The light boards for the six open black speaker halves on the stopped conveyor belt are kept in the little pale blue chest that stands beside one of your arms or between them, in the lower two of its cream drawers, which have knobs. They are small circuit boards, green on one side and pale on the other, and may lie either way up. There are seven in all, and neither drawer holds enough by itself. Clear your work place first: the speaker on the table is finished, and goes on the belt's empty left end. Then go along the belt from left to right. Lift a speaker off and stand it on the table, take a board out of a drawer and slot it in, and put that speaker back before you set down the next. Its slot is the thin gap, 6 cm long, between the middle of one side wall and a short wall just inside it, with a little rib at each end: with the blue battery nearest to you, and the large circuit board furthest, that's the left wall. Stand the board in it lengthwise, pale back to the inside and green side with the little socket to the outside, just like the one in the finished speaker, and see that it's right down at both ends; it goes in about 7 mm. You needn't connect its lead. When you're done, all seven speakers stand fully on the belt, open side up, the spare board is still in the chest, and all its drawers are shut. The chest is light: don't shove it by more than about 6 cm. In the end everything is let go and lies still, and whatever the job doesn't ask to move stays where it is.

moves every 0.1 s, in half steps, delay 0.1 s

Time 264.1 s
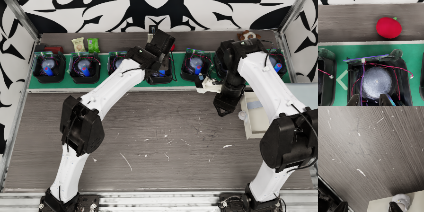C566 R548690329497598479548520585042 L488691383497576565600503501021

R561492517519456495500 L584512499521494499500
R569490523521450496500 L576520502520494501500
R577490526522446495500 L547522502513494500500
R578492528524444493500 L526518503507496501500
R577492526524442493500 L509514505
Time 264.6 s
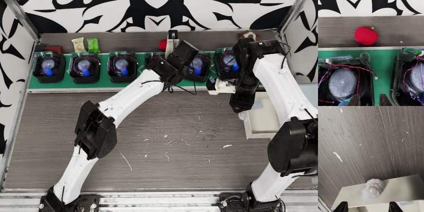C566 R561690334502599489526510596042 L503691381497567574600503501021

R569492526524444493500 L503514505
R550492521519454495500 L505516504
R542492519517460496500 L506518502
R536492516514464496500 L506518502
R533494514512468495500 L504516501
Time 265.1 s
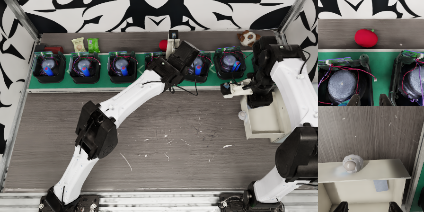C566 R572689338505600501501499600042 L503691382496565575600502503021

R531494510511474496500 L503510500
R525494507511478496500
R522492505510480498500 L503496500
R519492505508482496500 L501498498
R519492505508482496500
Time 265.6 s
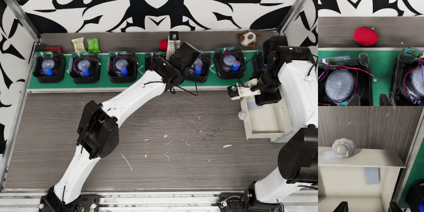C566 R577689340505600507489494599042 L504692382496566575600503503021

R517494504507482498500
R514494501507486498500
R508494499506490499500
R503494497506494499500
R501494496503496500500
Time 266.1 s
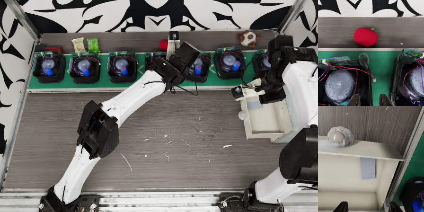C566 R580689342506599509482492598042 L504692382496566575600502503021

R499494494
R499494494
R499494494
R501496496
hold
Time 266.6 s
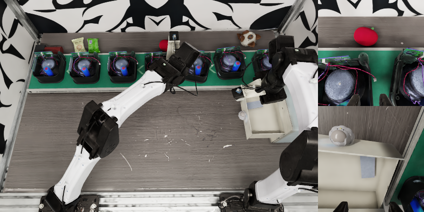C566 R580688341506599511480491598042 L503693382496566575600503503021

L501496498
L501496498
L500496500
hold
hold
hold
L501496498
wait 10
L501514506500496500500
L502532510500492500500
L503550513500492500500
L501566514499492502500
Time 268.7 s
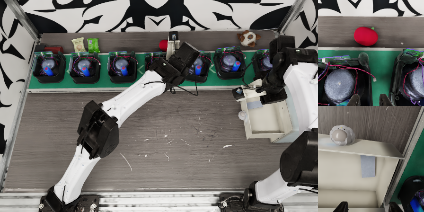C566 R580688341506599511480491598042 L504693382496566575600502504021

L500578513499492504500
L500572510499494504500
L499568507499494504500
L498560506
L498558506
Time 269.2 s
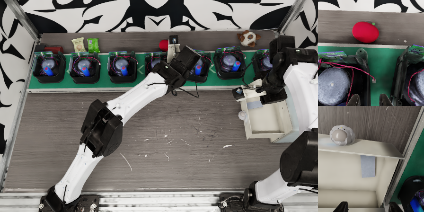C566 R580688341506599511480491598042 L504699383495566575600501506021

L496560505
L496556505
L496558505
L495558503
L495556503
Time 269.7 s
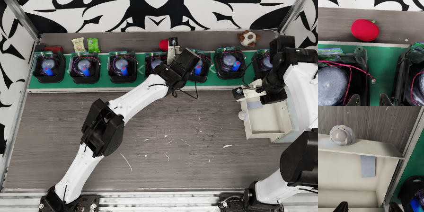C566 R580688341506599511480491598042 L504702384495566575600500507021

L495552503
L497544503
L496542502
L496542502
L494538501
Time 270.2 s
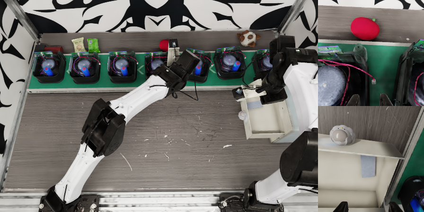C566 R580688341506599511480491598042 L504705384494566575600501507021

L494526501
L497508500
L502496501
hold
hold
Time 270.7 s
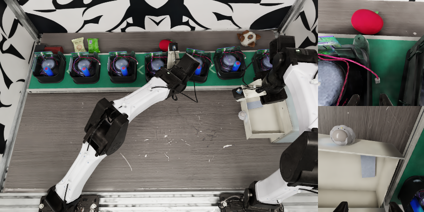C566 R580688341506599511480491598042 L504709384492566574600503508021

hold
L500496500501500498479
R499502502 L500496500501500498479
L501498498501502498493
hold
L500490497
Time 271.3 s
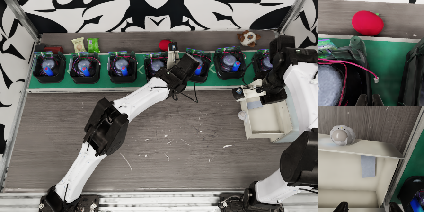C566 R580688341506599511480491598042 L504709384492565575600502509005

L500482497
L500466497
L500448497
L504424485497508500496
L508402478500510500496
L512382463504516498496
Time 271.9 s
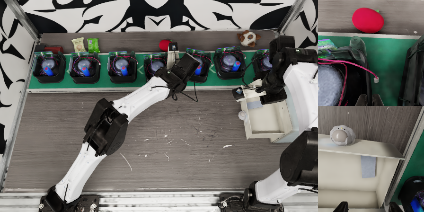C566 R580688341506599510480491598042 L503709383491568573600504508005

L515364447505522497496
L519356446509524495496
L518360468515518491496
L517362467519520490496
L512372453518522491496
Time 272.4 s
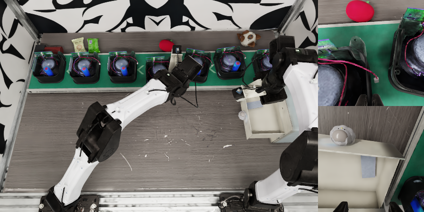C566 R580688341506599510480491598042 L506702373498572570600505498005

L510376441516524493496
L512374438520522488496
L518378434523522485496
L518388434521522484496
L512408438521518484496
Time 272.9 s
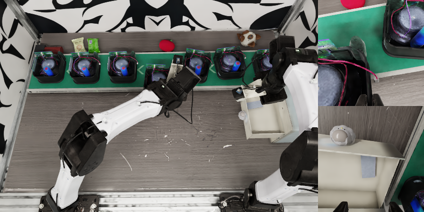C566 R580688341506599510480491598042 L505698357504574567599508485005

L507426441522514482496
L504438439521510484496
L507430467521506484496
L514434473522506479496
L517442473523506478496
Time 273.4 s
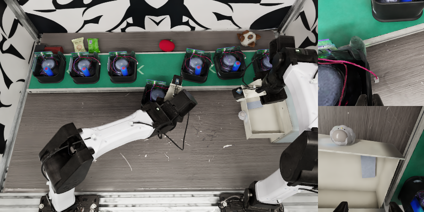C566 R580688341506599510480491598042 L504701341510575566596509475005

L513456462522508479496
L519470464521510481496
L530478470522514479496
L534466484522512477496
L538464498522512477496
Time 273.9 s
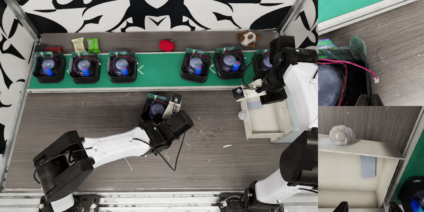C566 R580688341506599511480491598042 L503712330515575565594509468005

L543458507522514477496
L543452514522512477496
L536458516519510480496
L532466518517506483496
L530474520515504484496
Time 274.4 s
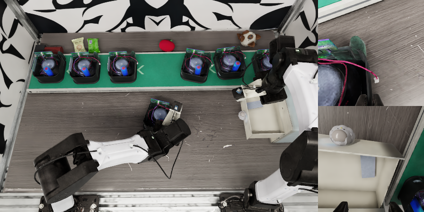C566 R580688341506599511480491598042 L505715327522572566593505463005

L528480520515504489496
L523480519513504490496
L519484515512504492496
L514490511511504493496
L514494509509504495496
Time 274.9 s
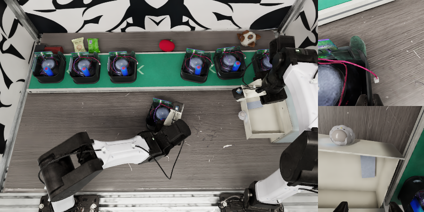C566 R580688341506599511480491598042 L507716328526569568593502463005

L512498507507504498496
L509500508504504498496
L508500506
L507498504
L508498499
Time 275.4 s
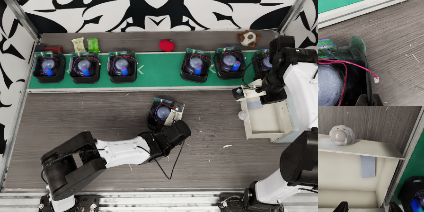C566 R580688341506599511480491598042 L508717329527566570593502463005

L508498499
L508498499
L508498499
L507498498
L507498498
L506498499
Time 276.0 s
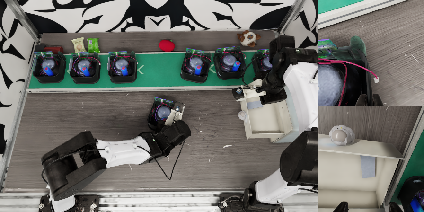C566 R580688341506599511480491598042 L508717329527566570593502462005

L504498498
hold
hold
hold
hold
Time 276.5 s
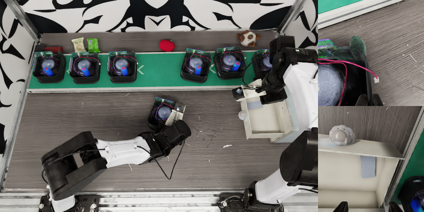C566 R580688341506599511480491598042 L509717329528566569592502461005

hold
R500512500 L500498500500498500514
R498522499 L500498500500498500513
R498544499 L499498502500498500510
R498558499
R499562504 L499488502
R501560511506500499500 L499476502
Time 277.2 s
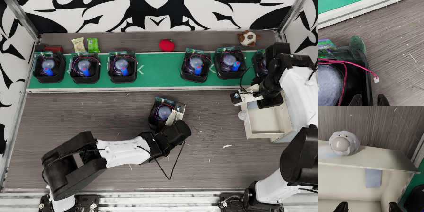C566 R580696339505600508481493598042 L509717329528566569592502461017

R502538517508500499500 L499476502
R503532518508500499500 L500458503
R502526517507500501500 L500446503
R503526513 L500438503504498495500
R501522508 L502434504504498493500
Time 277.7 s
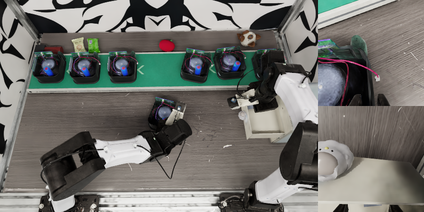C566 R580704341506599510481491598042 L509715329526568568592504461017

R501514506 L500444503504498495500
R499510504 L499452502
R500508503 L499456502
R499508502 L496458502
R498506499 L497454503504498495500
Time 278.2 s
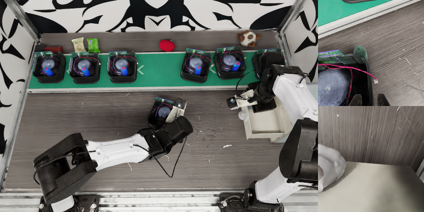C566 R580706342506599511481490598042 L509710329527568569592504461017

R498506499 L500452503504498495500
R500504497 L500454503504498495500
R498504499 L500458503504498495500
R498504499 L499464504504498495500
L499468504504498495500
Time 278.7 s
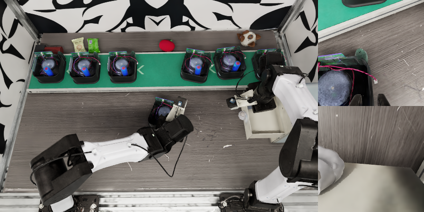C566 R580707342506599511481490598042 L509708329527568568592504461017

L500468503505498494500
L500468503505498494500
L502470504505498494500
L499480504
L500492503
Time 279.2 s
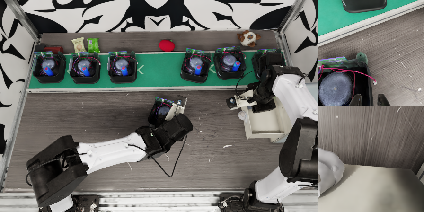C566 R580707342505599511481490598042 L509704329528566569592502461017

L499500502
hold
hold
hold
R500502500
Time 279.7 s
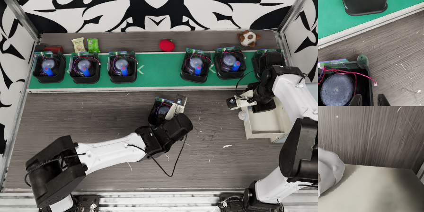C566 R580707342505599511480490598042 L509703330528566570592502461017

R500506500
R500510500
R502514501
R500512503
R502510504
R502504504
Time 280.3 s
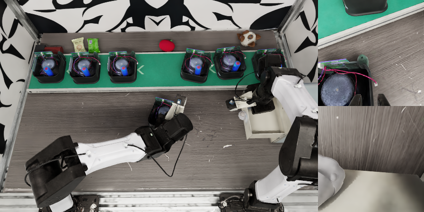C566 R580709342505599510480491598042 L509703330528566570592502461017

R502504504
R502504504
R500504503
R500504503
R500504503
R500502503
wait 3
R500500503501500498481
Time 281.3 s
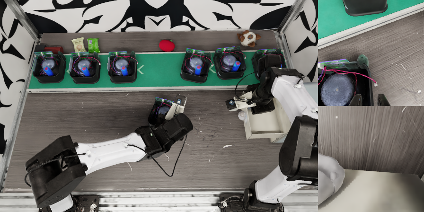C566 R580710342505599511480491598042 L509703330528566570592502462017

R500498503500500500481
R500498500500500500490
hold
hold
hold
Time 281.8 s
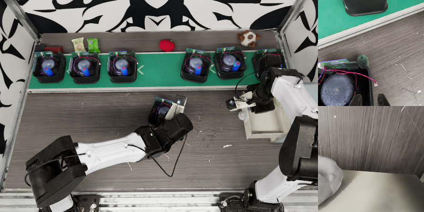C566 R580710342505599511480490598027 L509703330528566570592502462017

R499498502498500499507
R498484499 L503500500499496494500
R498470499 L507500498500490490500
R498444493 L513496497504480480500
R496424489 L520494498506472471500
R490408484499504502500 L523494498508468465500
R485400477496508505500 L522494502510464462500
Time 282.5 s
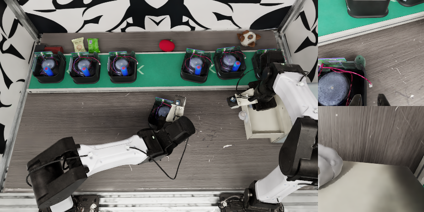C566 R580704343505599510480491598027 L511702329527562573595494470017

R470406467490520512500 L519490505510462459500
R453420459486528520500 L519488505510460459500
R440436451478536526500 L519486505510458459500
R433448446475540531500 L519486505510458459500
R431460454471544533500 L516488503510458459500
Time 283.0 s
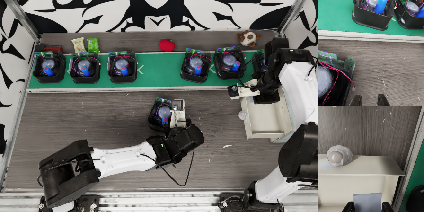C566 R575691341498600506493494600027 L516701328524552582596473489017

R429474460468546533500 L512492502510458459500
R424490469465546533500 L510494503510458462500
R422496475465546533500 L509496502510460462500
R423492483468546533500 L506498502508464468500
R424488492468546533500 L498502499506470477500
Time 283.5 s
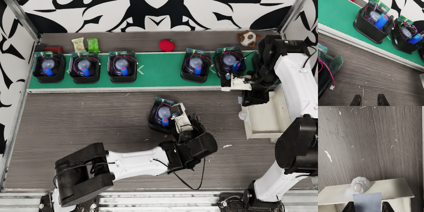C566 R564690338480598492517511598027 L521698328516542589585449508017

R423486499469546534500 L492506501505480488500
R421484502469544534500 L487512500503486497500
R413490502466544535500 L484516500500492503500
R404492504466544535500 L487518500499496507500
R397496506466546535500 L490518500498498509500
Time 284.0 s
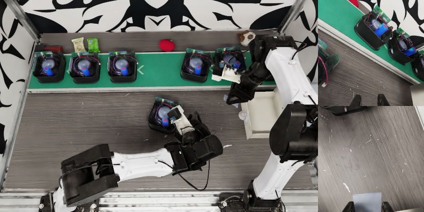C566 R552692340459590484537532587027 L522696328512538592578439515017

R400496509469544532500 L490520500500498510500
R420494509477536525500 L491518498499498507500
R431498505479532522500 L493512499499498507500
R439500505481528520500 L496506499
R442500504482524519500
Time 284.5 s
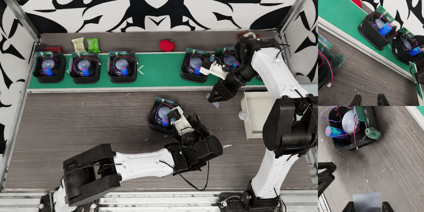C566 R538694341444581483548549572027 L521698328509538592580442516017

R448498507485520519500
R456498503487518515500
R462496500489516514500
R464496499488512511500
R466492501490510512500
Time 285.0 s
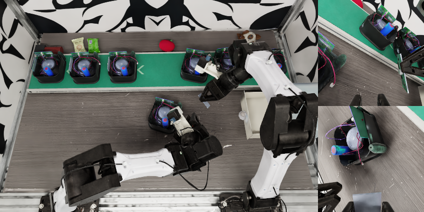C566 R531696343437576484552557563027 L520699328509539592580443517017

R466492501490510512500
R469494500490510512500
R474494497492508509500
R478494495494506508500
R482494493495504506500
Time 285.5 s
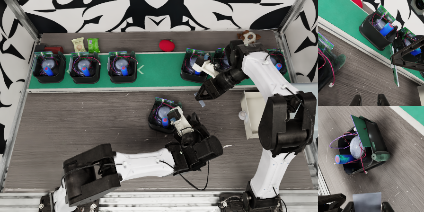C566 R528696344433573485553561559026 L521699328509539592580443516017

R485490493495502506500
R487490494495502506500
R488488493495500506500
R489490494
R492492494
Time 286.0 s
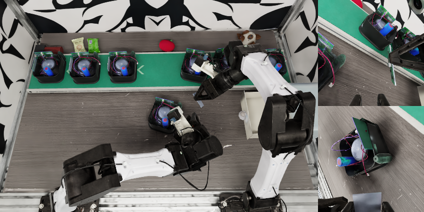C566 R526696344432571485553563558026 L521699328509539592580443516017

R495494496
R498496499
hold
hold
hold
